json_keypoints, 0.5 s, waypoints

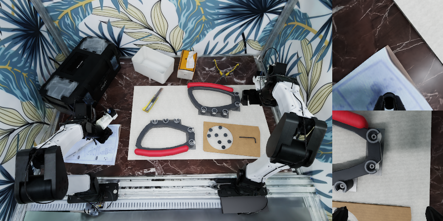R 346 -401 129, 32 -1 -95, -5 -100 -1, 92. L 260 263 39, 32 -31 -90, -64 -77 4, 13. Camera -114 6 887, 49 -1 -87, -4 -100 -1
{"right": {"points": [307.7, -400.1, 242.9, 348.5, -345.1, 129.5, 343.0, -457.1, 128.7]}, "left": {"points": [221.7, 299.9, 146.5, 249.4, 250.5, 39.5, 270.3, 275.7, 38.3]}}

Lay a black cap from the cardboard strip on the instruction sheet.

{"right": {"points": [307.8, -400.1, 242.9, 348.5, -345.0, 129.5, 342.9, -457.1, 128.6]}, "left": {"points": [223.0, 300.1, 129.5, 258.5, 252.2, 24.5, 275.2, 272.3, 24.2]}}
